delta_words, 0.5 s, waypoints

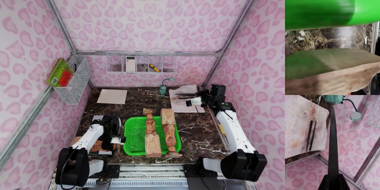R 363 612 517, -10 57 81, -32 -79 52, 15. L -208 838 257, 18 97 -17, -4 -16 -99, 51. Camera 889, -1 76 65, 100 1 0

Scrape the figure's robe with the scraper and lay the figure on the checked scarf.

R right 0 tipaway 0 close 15 L left 2 up 1 tipleft 1 close 38
